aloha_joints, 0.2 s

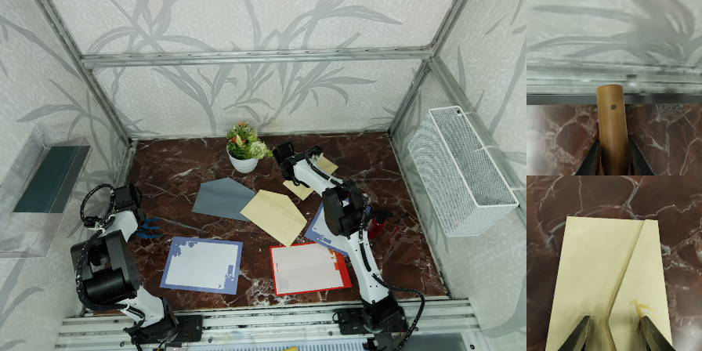R joints 25 145 119 -51 41 65, 522 -186 13, 41 -53 -74, -73 -68 8, 45. L joints 20 96 51 -21 -32 -68, 302 496 45, 15 59 -79, 98 -1 18, 24. Camera -110 21 968, 55 -2 -83, -4 -100 -1
[0.342, 1.681, 0.897, -0.374, -0.557, -1.179, 0.25, 0.432, 2.530, 2.078, -0.897, 0.713, 1.137, 0.48]

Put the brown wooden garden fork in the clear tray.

[0.279, 1.572, 0.945, -0.501, -0.579, -1.157, 0.00, 0.430, 2.523, 2.038, -0.814, 0.650, 1.146, 0.48]
